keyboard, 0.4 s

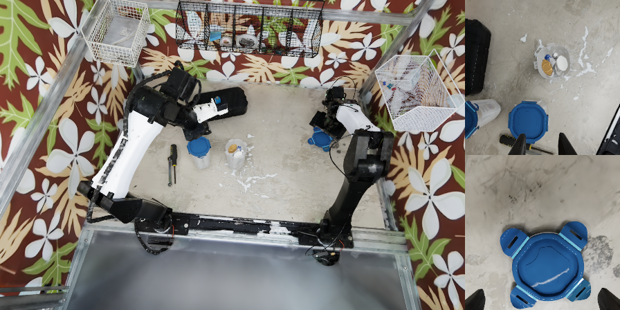R 415 875 583, 17 96 24, 80 1 -60, 93. L -71 627 424, 45 85 28, 36 11 -93, 26. Camera 944, 1 88 47, 100 -2 0

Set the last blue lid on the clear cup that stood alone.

R> d10 f26 s3 i3 q5 j5 L> x1
